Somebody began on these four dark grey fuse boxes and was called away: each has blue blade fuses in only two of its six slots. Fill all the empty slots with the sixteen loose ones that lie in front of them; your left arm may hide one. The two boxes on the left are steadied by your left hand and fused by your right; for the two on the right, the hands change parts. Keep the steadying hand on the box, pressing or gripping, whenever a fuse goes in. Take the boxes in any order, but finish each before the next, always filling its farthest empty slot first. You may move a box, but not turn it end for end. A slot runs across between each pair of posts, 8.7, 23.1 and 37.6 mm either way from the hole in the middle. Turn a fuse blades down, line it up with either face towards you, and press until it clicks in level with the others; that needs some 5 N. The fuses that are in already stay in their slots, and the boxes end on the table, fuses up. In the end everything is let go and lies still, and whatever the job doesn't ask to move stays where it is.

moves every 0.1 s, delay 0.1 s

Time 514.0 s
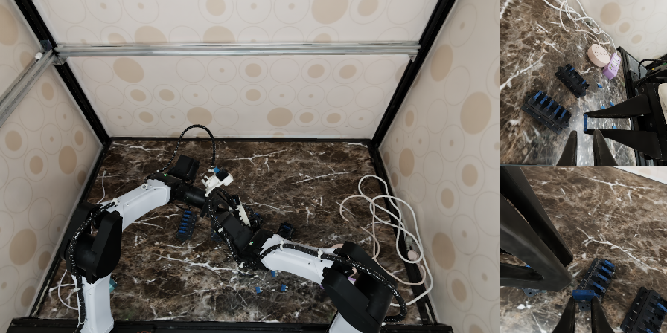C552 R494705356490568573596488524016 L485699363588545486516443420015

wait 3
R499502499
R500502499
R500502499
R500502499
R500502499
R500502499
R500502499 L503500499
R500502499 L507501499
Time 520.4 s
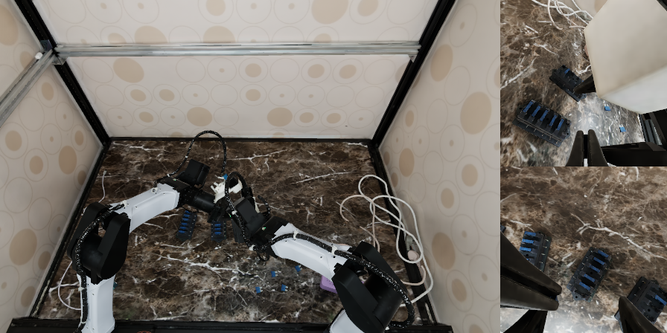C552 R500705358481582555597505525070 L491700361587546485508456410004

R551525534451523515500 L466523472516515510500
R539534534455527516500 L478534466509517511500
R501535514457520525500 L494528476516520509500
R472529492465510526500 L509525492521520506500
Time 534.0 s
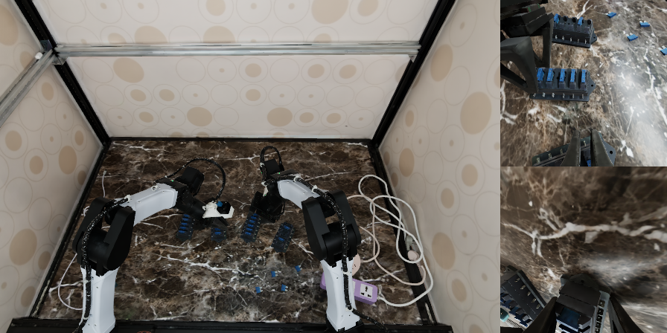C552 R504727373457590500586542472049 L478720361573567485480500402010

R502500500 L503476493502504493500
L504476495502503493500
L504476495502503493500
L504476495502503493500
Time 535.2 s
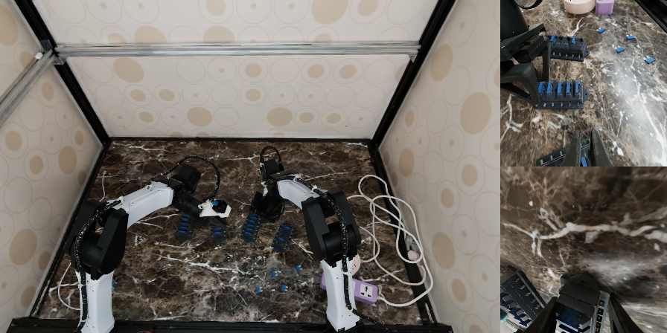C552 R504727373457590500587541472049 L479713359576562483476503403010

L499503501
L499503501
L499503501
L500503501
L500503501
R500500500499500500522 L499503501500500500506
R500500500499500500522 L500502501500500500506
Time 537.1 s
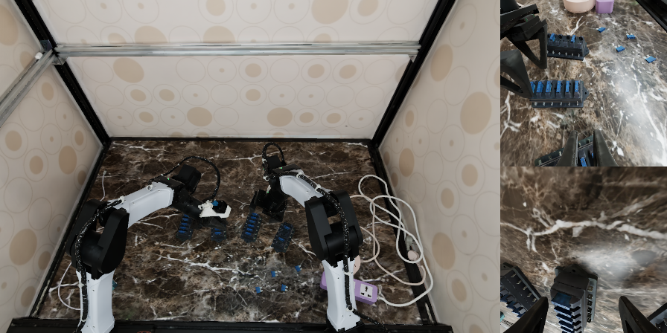C552 R508723373462593498589536471070 L478714359576562483476503403015

R500449500505495504500
R500452494506491504500
R497464480510478501500
R494474469513467499500
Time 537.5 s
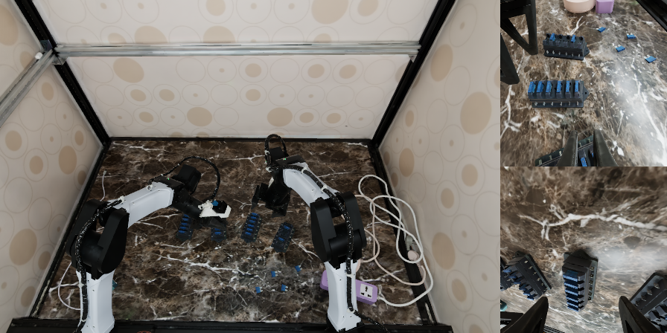C552 R510714372463593497591535476070 L478714359576562483476503403015

R492484455517454497500
R489493446518444495500
R488497445519438495500 L502498500499499500500
R489497450521436496500 L503497500498497500500
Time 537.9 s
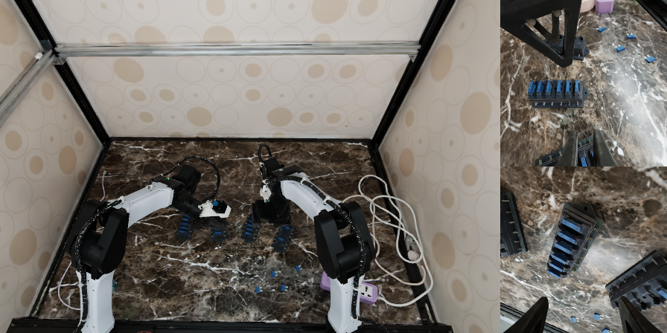C552 R511714356473596490594529519070 L478714359576562483476503403015

R489498453521435498500 L510492500492491499500
R489499453520435498500 L517487499486485499500
R488500454518435498500 L527480497477479497500
R488501454517435498500 L535471496471474495500
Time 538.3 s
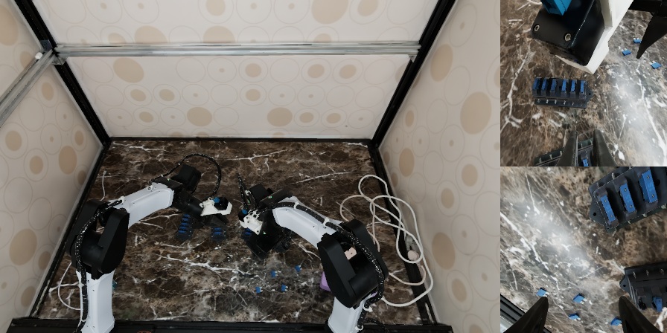C552 R511717338487599489563516576070 L479714360577562485485495401015

R488502456515437498500 L541461495467473493500
R489503458514440498500 L543454497466472491500
R489504469511452500500 L538454500468475490500
R490505478509463501500 L533457500470478490500
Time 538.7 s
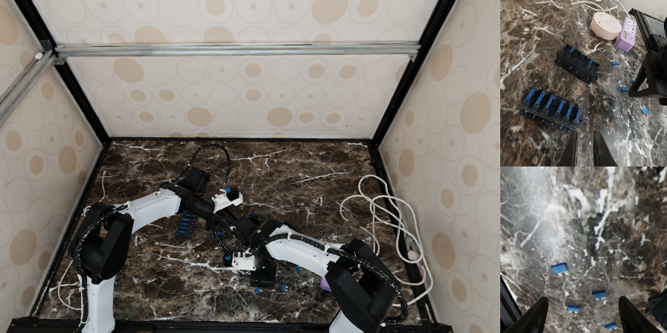C552 R509721321499600495505505600070 L490710359582556487510464407015

R490505491506478503500 L524465500478485492500
R490505498504488505500 L518470500486490493500
R489504502503494506500 L512474499493494494500
R489505501502497506500 L509477498498497495500
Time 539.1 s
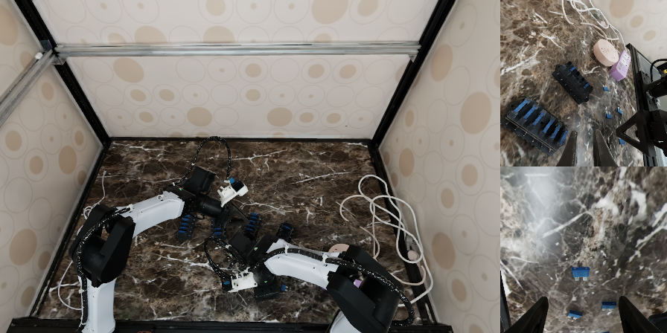C552 R510724318503600500481500598070 L496706359586549489523443421015

R489504500501498505500 L507479496501499496500
R489504499500499505500 L506479496502500496500
R490502499499499505500 L506480495503501496500
R491501498499499504500 L506480495504501496500
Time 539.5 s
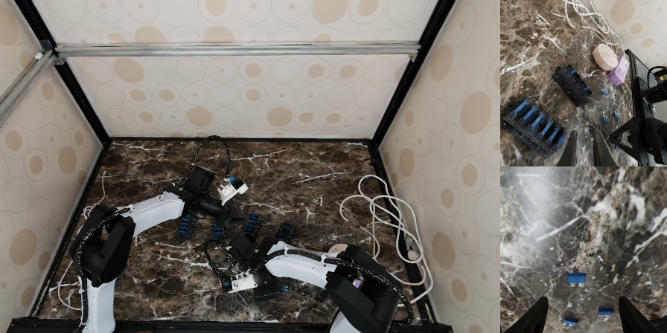C552 R509726318501600503479498598070 L496705360587548490524440424015

R492500497498499504500 L505482496504501497500
R492499497498499504500 L504486498503501498500
R492499497498499504500 L501494500
R492499497498500503500
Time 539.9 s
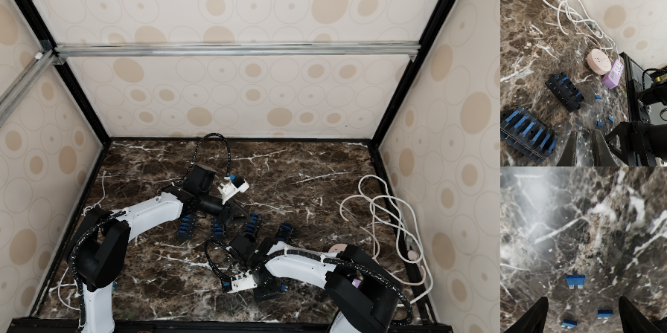C552 R509726318501600503478497598070 L498700358588546490521442422015

R493499497498500503500 L500502502
R494499497498500503500 L500501502
R495499498 L500502502
R496499499 L500501502
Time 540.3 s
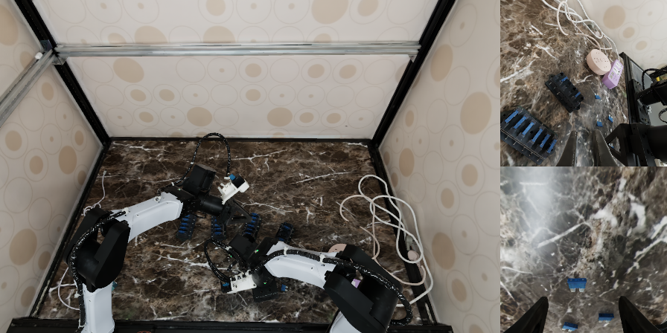C552 R508726318499600501478498598070 L498700358588546490521442422015

R498499500 L500501502
L500501502
L500501501
L500502501
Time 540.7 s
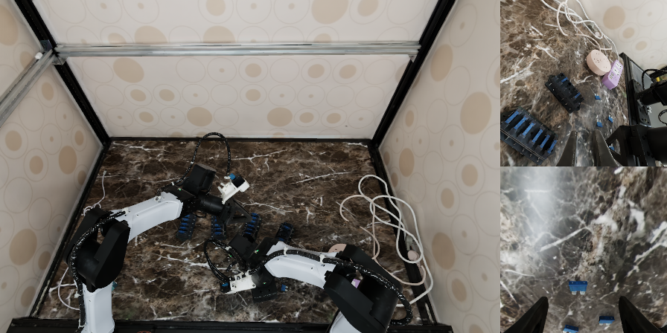C552 R507726318498600501478499598070 L498699359589546490521442421015

L499503501
L500503500
L500503501
L500504500
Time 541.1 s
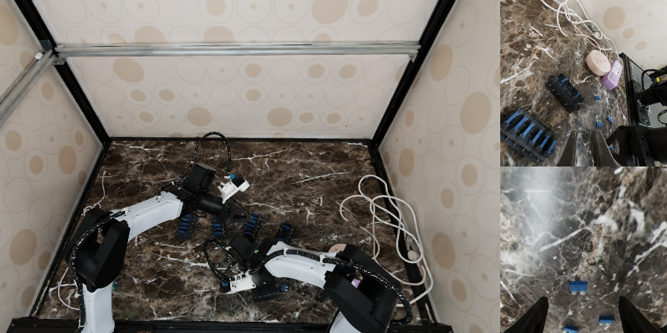C552 R507726318498600501478499598070 L498699359588546490521442422015

R499501500500501499494 L500504500
R499503499500502498494 L500504500
R500506497499502497489 L500503500
R502508497498502496489 L500503501
R505510498498502495489 L500503501
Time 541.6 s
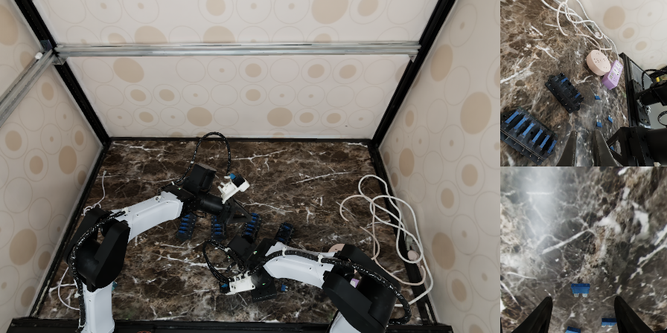C552 R507727317499600500479500598059 L498700359588546490521442422015

R506510498498501495489 L500502500
R505509498498501496489
R505507499498500496489
R504505499499500497490
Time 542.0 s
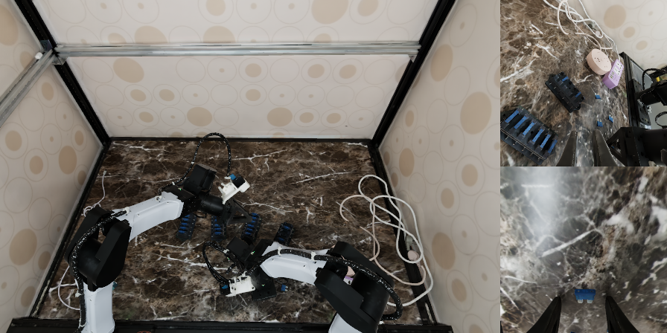C552 R508729316502600497480503598042 L498700359588546490522441422015

R503504500499500498493
R503503500
R503503500
R503503499
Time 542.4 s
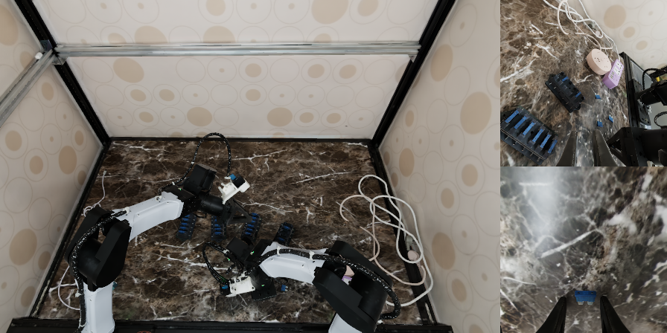C552 R508730316502600497480503598034 L498700359588546490522441422015

R503503499
R503503499
R503503499
R503503499
R503503499
R503503499
R503503499
R502503499
R503503499500500498494
R503503499500500498494
R503503498499500499489
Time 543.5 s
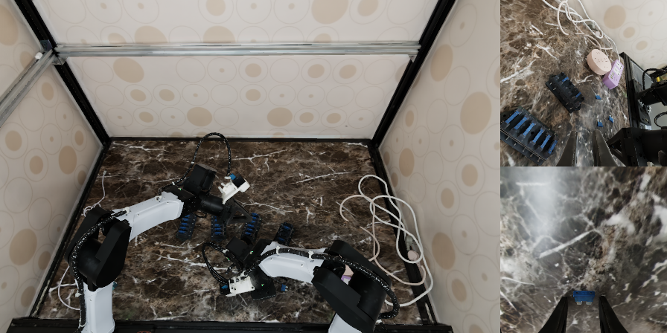C552 R508730316503600498480503598030 L498700359588546490521442422015

R503503497499500499489
R504503495498500499489
R504503494498500499489
R504503495498500499491
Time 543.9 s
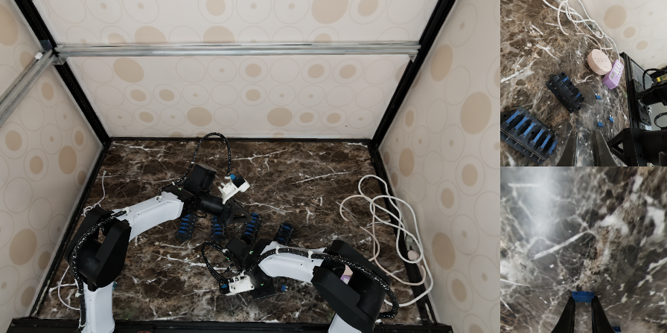C552 R507730317503600499480502598017 L498700359588546490522442422015

R504503495498500499492
R505503495498501499494
R504502495498500499494
R504501495498500499504
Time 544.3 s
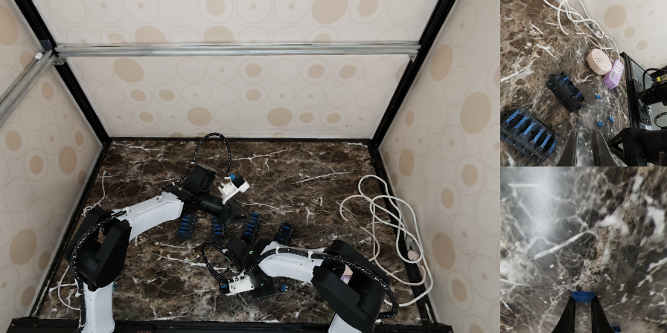C552 R507730317503600499480502598016 L498700359588546490522442422015

R504499494
R504494495
R504490495
R505485496498501499500
R504481497499502499500
R501474508507511503500
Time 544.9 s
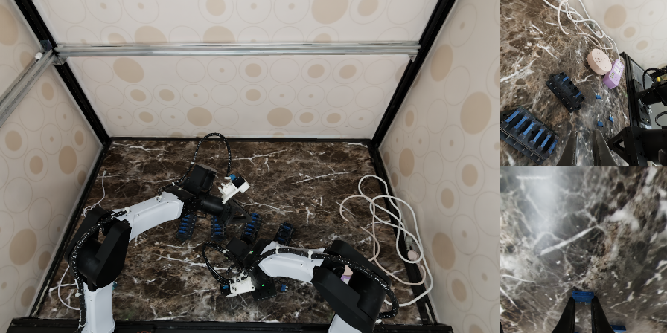C552 R509730316505600496480505598016 L498700359588546490522442422015

R496467521515519507500
R494459538526535514500
R496456549533547518500
R498456558537558525500
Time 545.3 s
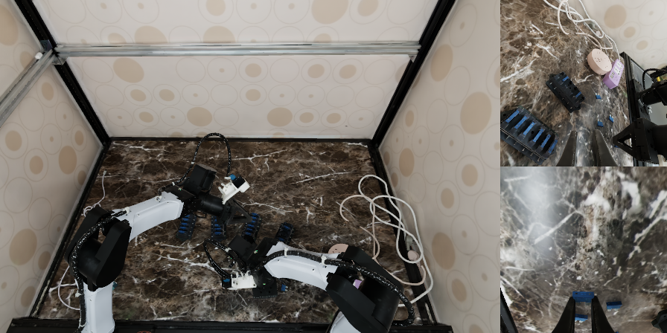C552 R510724318502600505498495600016 L498700359588546490522442422015

R498455563539563530500
R498452566539566537500
R495448570541567543500
R494447566538561545500 L502499498
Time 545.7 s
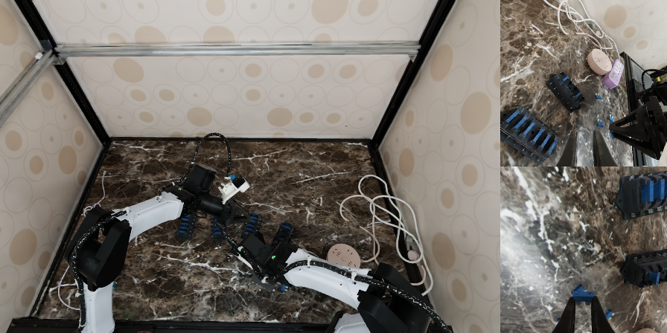C552 R513717329494593536554472579016 L498700359588546490522442422015

R493447561536555545500 L504499496500501500500
R493452549530540537500 L509499489500503500500
R493456538525529529500 L515498483500505499500
R493460528519518521500 L515498483500505499500
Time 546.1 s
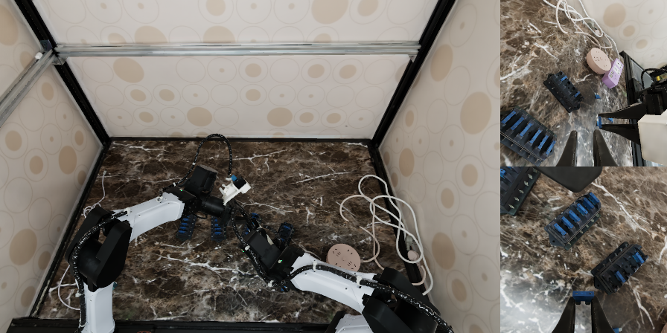C552 R513713340493579561589478539016 L499701357588546489521442421015

R494464522516512516500 L512498487500504499500
R495467518513508513500 L506498494
R495469517513506511500 L502497498
R496470516512506510500 L501498500
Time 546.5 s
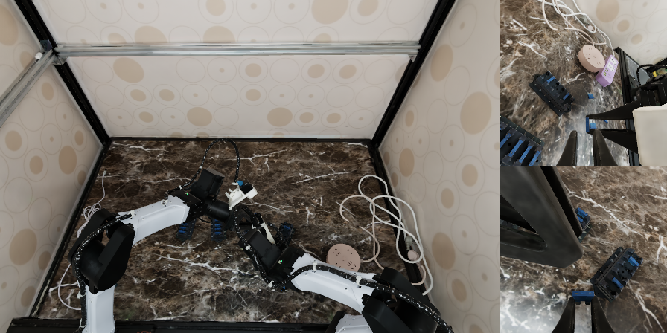C552 R512711342493576565594483530016 L502701353588546485517442420015

R495470515512505509500 L501498500
R496473513510504508500 L501498499
R496480510508503506500 L501498499
R496488507504502504500 L500498500
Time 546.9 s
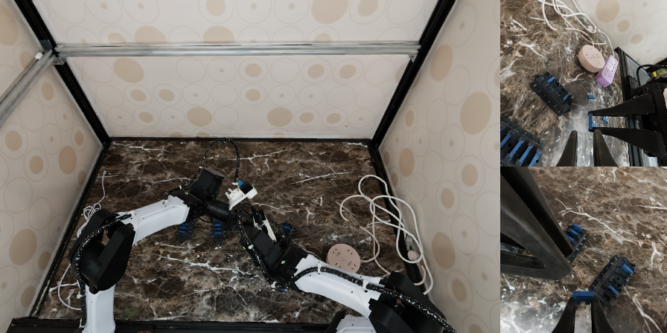C552 R512706345491570571596487526016 L503701353588546485517442420015

R496493504 L500498499
R497496502
R497497502
R498499501
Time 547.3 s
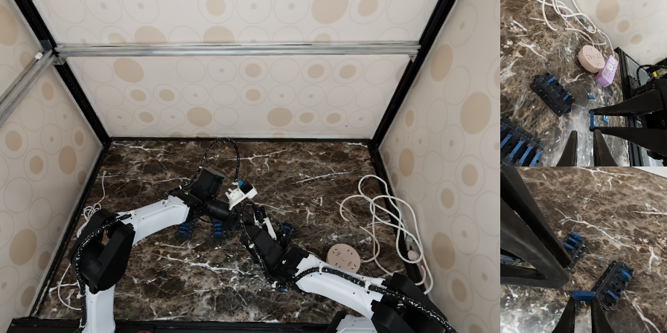C552 R511704346490568573597489524016 L503701353588546485517442420015

hold
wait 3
R500502499
R500502499
R500502499
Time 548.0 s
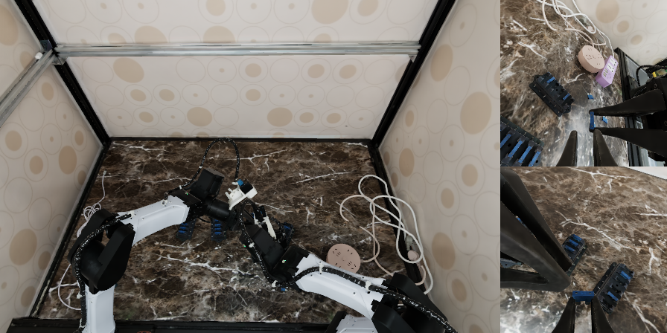C552 R511704346490567573597489523016 L503700353588546485517442421015

R500502499
R500502499
R500502499
R500502499 L504501499
L508501499
L514502497500500501500
L519504496
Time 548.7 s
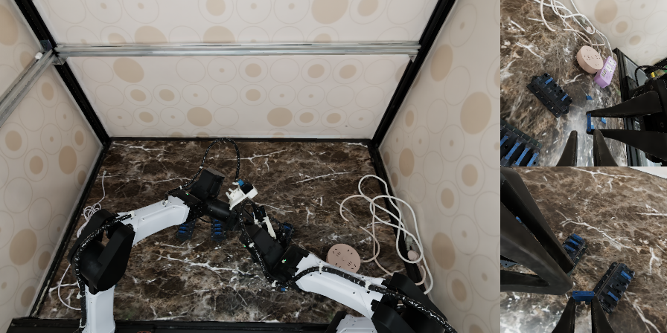C552 R511704346490568573597489524016 L503700352588545484516441421015

L518506498501500502500
L516509502
L511511504
L508514504501498503500
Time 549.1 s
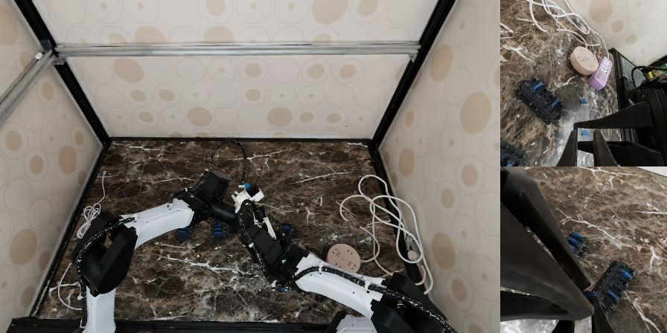C552 R511705346490568572596489524016 L508699350588545483514441420015

L506514505500498503500
L505515505500498503500
L504515505499498503500
L503515505499499503500
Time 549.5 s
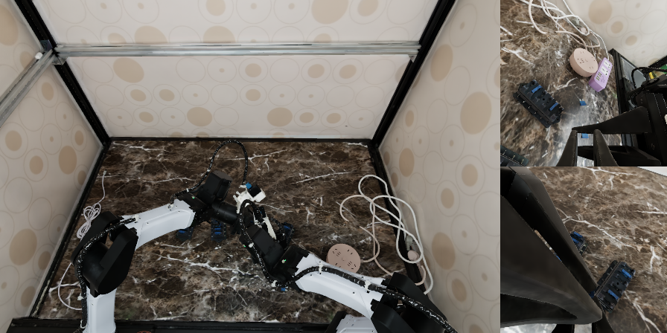C552 R511705346490568572596489524016 L509699349588544483514442420015

L503516505499499503500
L503516505500499503500
L503514505500499503500
L502511503500499503500
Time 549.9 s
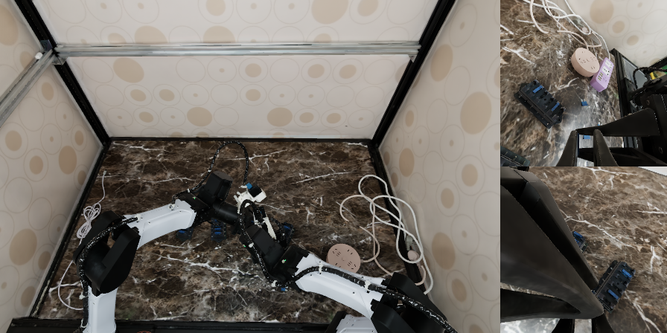C552 R511705346490569572596489524016 L509700350588545484515442420015

R500498501 L501506501
R500498501 L500502499
L500501498
L500501498
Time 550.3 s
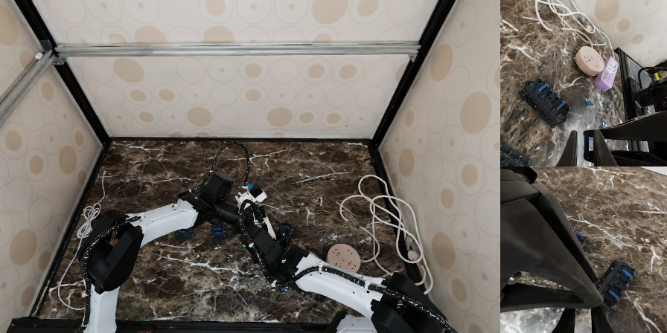C552 R511705346490569572596489524016 L509702351587546485517442420015

L500501498
L500501498
L500501498
L500501498
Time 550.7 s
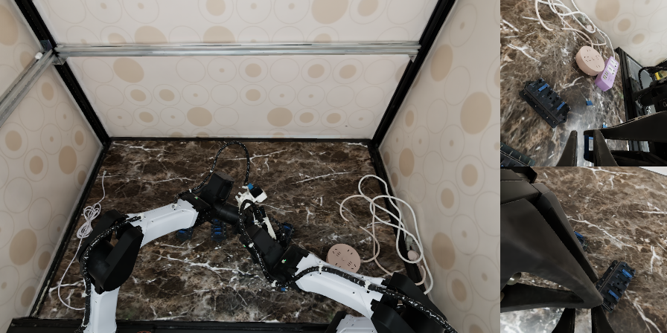C552 R511705346490569572596489524016 L509702351587547485517443420015

L500501498
hold
L500501498
L499503497
L499505495
L499505495
L499505495
L499505495
L499505495
L499505495
L498504495
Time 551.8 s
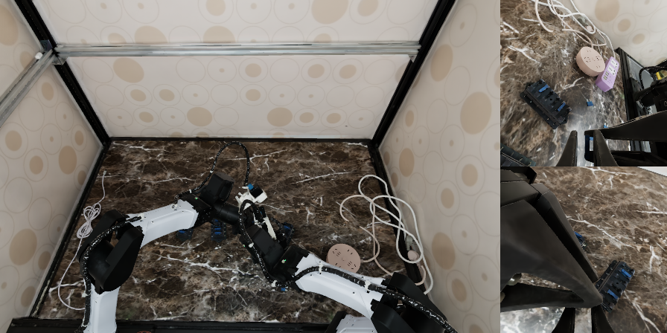C552 R511705346490569572596488524016 L510702351588546486516444419015

R499499501 L498504495
R499498502 L498503495497500501500
R499498502 L498502495497500501500
R498498502 L498502496497500501500
